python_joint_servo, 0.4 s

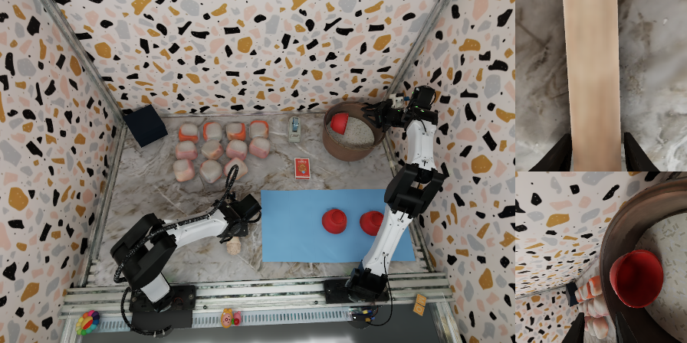R joints -23 136 130 -47 -51 39, 577 -405 201, 66 57 -50, -31 -40 -86, 27. L joints -51 98 54 -38 -11 -52, 218 87 22, 23 2 -97, 4 -100 -1, 44. Camera -89 21 978, 49 -3 -87, -4 -100 1
right.servo_j([-0.398, 2.380, 2.277, -0.814, -0.883, 0.687])
right.gripper.move(0.027)
left.servo_j([-0.895, 1.719, 0.947, -0.672, -0.197, -0.914])
left.gripper.move(0.044)

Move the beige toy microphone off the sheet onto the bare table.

right.servo_j([-0.384, 2.405, 2.237, -0.762, -0.870, 0.682])
right.gripper.move(0.042)
left.servo_j([-0.896, 1.712, 0.950, -0.678, -0.199, -0.916])
left.gripper.move(0.094)
